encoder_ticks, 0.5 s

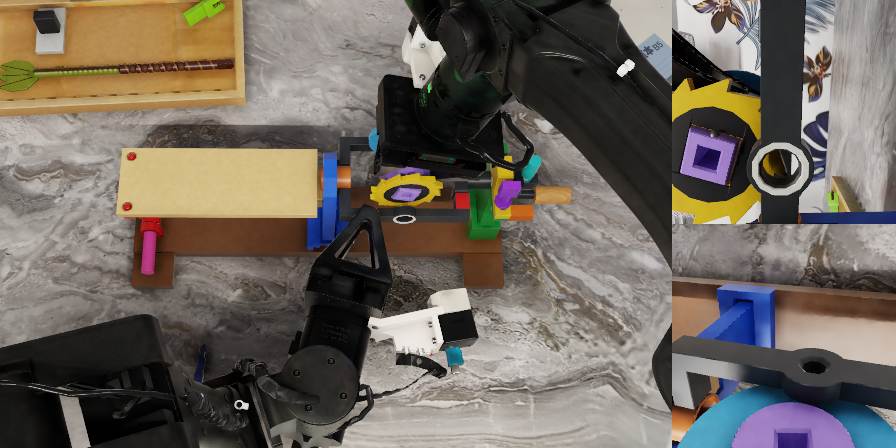R joints 29 111 99 -73 -14 28, 323 -82 138, -4 27 -96, 0 -96 -27, 40. L joints -69 121 41 78 -55 89, 277 -49 113, 97 -25 -1, -1 1 -100, 14. Camera -4 -6 834, 36 -2 -93, 1 -100 3
2379,3311,3177,1219,1886,2371,40,1258,3423,2515,2935,1419,3057,14

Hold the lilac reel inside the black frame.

2378,3313,3172,1222,1888,2370,0,1258,3423,2515,2935,1419,3058,0
